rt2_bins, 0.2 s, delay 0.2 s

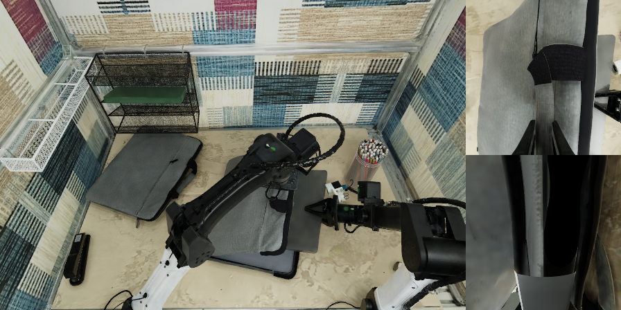R 310 -188 72, 32 88 -34, -12 -32 -94, 15. L 331 -73 215, 42 -9 -90, -19 -98 1, 18. Camera -124 40 876, 64 1 -77, -1 -100 -3

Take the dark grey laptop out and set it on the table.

0 123 116 134 122 130 128 255 129 128 128 128 128 128 255
